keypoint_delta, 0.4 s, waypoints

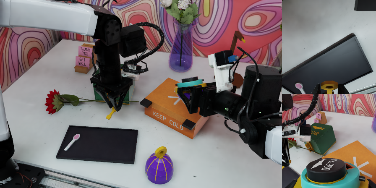R 136 384 483, -55 24 80, 83 25 50, 80. L -76 462 508, 3 100 -8, 80 -7 -60, 19. Camera 566, 0 64 77, 100 0 0

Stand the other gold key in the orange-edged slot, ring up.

R499494503533508521465488481 L522448505548488555578490529
